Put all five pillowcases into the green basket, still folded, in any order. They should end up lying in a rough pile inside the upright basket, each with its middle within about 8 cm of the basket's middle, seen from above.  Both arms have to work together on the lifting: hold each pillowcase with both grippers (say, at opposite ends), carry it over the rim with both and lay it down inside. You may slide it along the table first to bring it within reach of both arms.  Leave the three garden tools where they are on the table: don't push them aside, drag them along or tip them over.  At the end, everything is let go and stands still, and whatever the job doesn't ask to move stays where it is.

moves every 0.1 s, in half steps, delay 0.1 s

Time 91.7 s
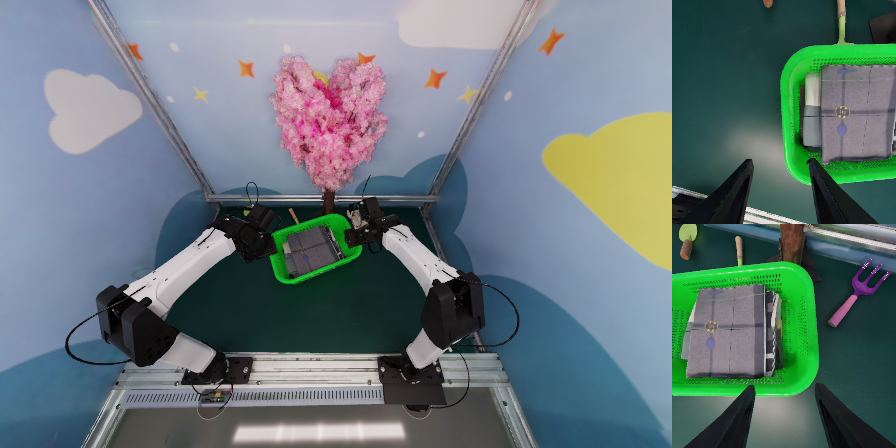C550 R519658366472584546591509539059 L435657348490595531592497540060

hold
hold
hold
hold
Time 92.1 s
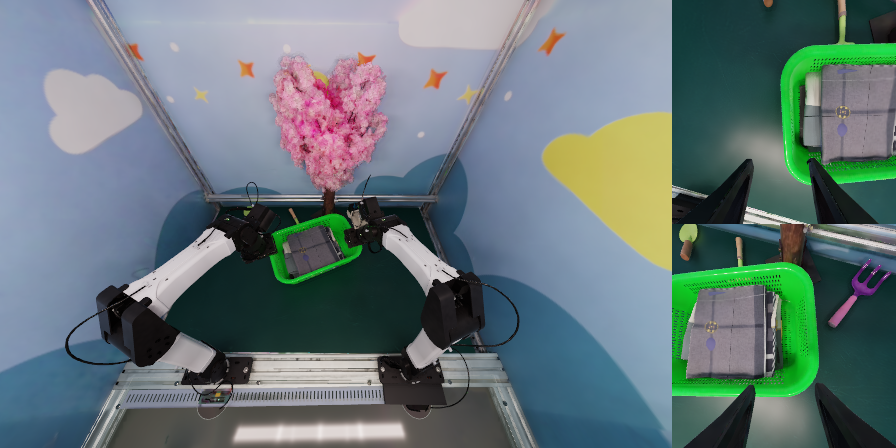C550 R519658367472584547591509539059 L435657348490595531592497540060

hold
hold
hold
hold
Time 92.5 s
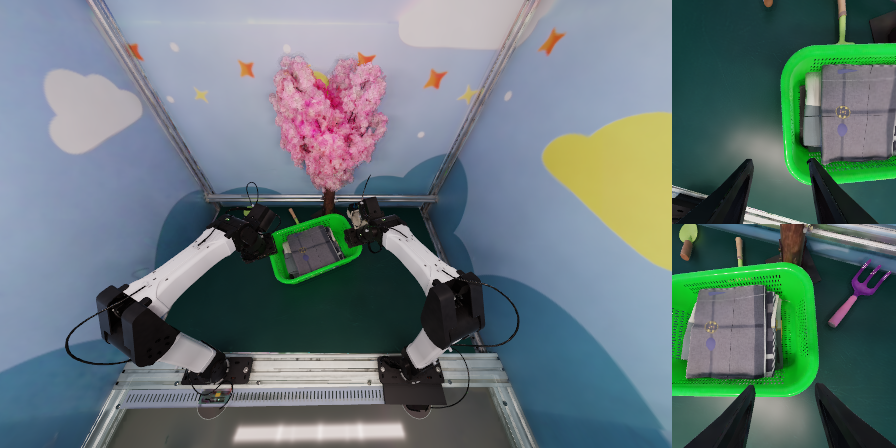C550 R519658367472584547591509539059 L435657348490595531592497540060

hold
hold
hold
hold
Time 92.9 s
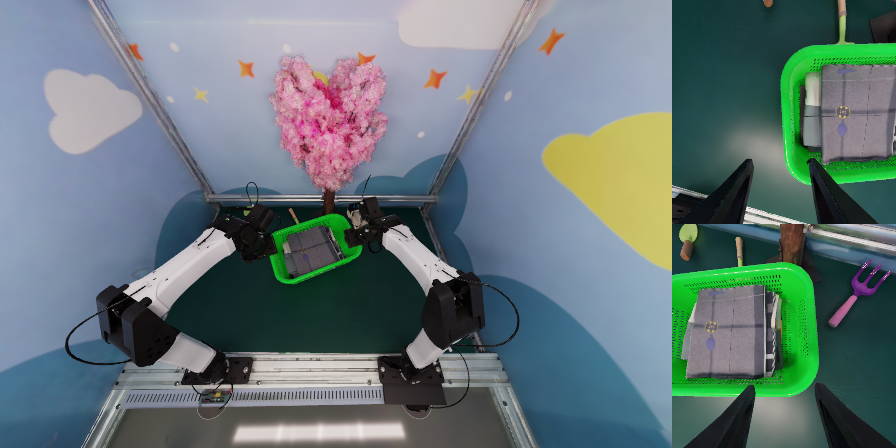C550 R519658367472584547591509539059 L435657348490595531592497540060

done
